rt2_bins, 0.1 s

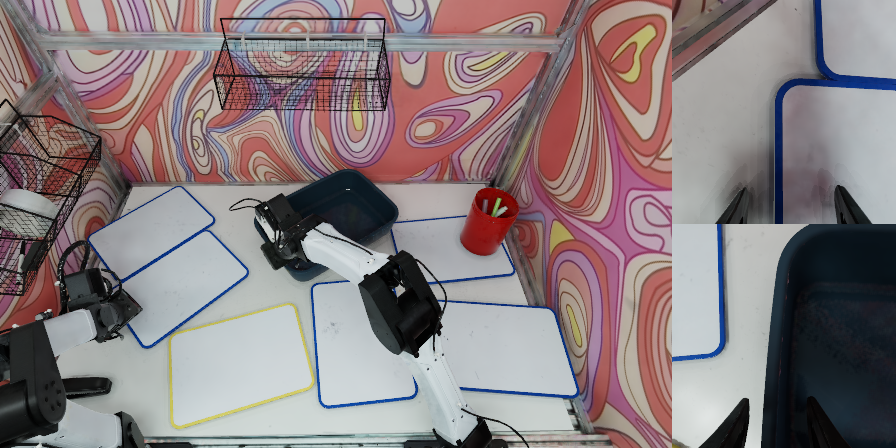R 437 64 79, 43 34 -84, 62 -79 -1, 42. L 309 432 20, 50 25 -83, 68 -71 20, 58. Camera -120 -74 868, 63 0 -77, -1 -100 0

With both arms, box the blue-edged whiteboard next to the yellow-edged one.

0 128 128 127 127 129 128 142 128 128 128 128 128 128 103
